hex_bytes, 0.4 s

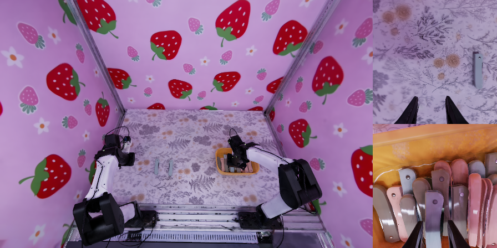R 275 849 384, 3 98 21, 99 0 -16, 31. L -312 769 368, 2 93 36, 100 -1 -2, 34. Camera 895, 0 78 63, 100 0 0

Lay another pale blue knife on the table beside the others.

81F7F87767FE7FF818FFF800800800800800800A26
